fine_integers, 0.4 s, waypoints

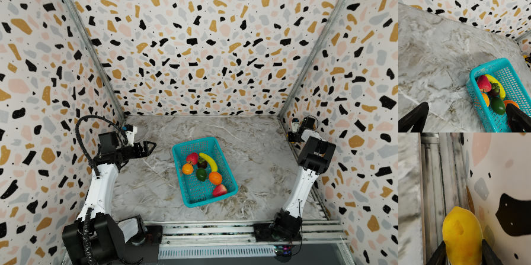R 542 -591 6, 55 -22 -81, -13 -98 18, 40. L 328 283 221, 68 -49 -54, -21 -84 49, 94. Camera -125 59 857, 64 -3 -76, -2 -100 2
54155,-59149,596,28003,-1002,8600,3985,32762,28312,22058,23519,77,10431,9357

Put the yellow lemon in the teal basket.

53215,-59062,-1199,28312,-1051,8001,2812,32760,28313,22041,23524,85,10417,9378
